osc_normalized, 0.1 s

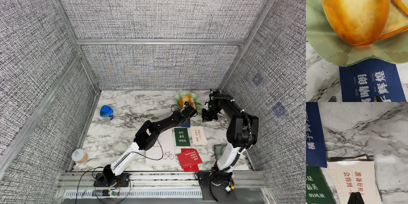R 352 -306 95, 1 19 -98, -20 -96 -19, 0. L 423 -170 54, 65 -21 -73, -33 -94 -3, 40. Camera -128 68 889, 64 -1 -77, -1 -100 0

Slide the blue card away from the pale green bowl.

[0.000, 0.000, 0.000, 0.000, 0.000, 0.000, 1.00, 0.001, -0.001, -0.016, 0.001, -0.005, 0.005, 0.14]
